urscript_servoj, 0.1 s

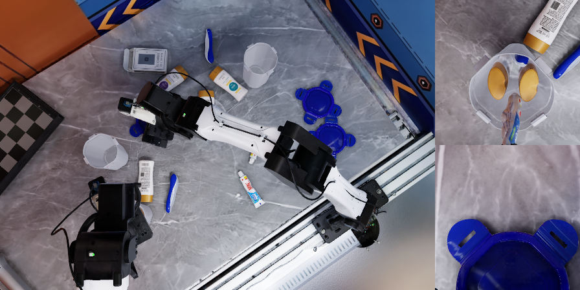R joints 29 133 102 -26 -8 -12, 485 -9 36, 39 37 -84, 69 -72 0, 92. L joints -33 96 93 -84 -8 -27, 275 156 199, 14 7 -99, -11 -99 -9, 2. Camera 216 -34 1023, 12 -8 -99, -56 -83 0
servoj([0.5039, 2.3295, 1.7745, -0.4615, -0.1326, -0.2104]) # right
rq_move(2) # right
servoj([-0.5810, 1.6691, 1.6306, -1.4578, -0.1387, -0.4654]) # left
rq_move(251) # left

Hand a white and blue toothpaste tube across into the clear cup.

servoj([0.5008, 2.3407, 1.7693, -0.4358, -0.1473, -0.2134]) # right
rq_move(1) # right
servoj([-0.5812, 1.6346, 1.5750, -1.4173, -0.1474, -0.4653]) # left
rq_move(255) # left
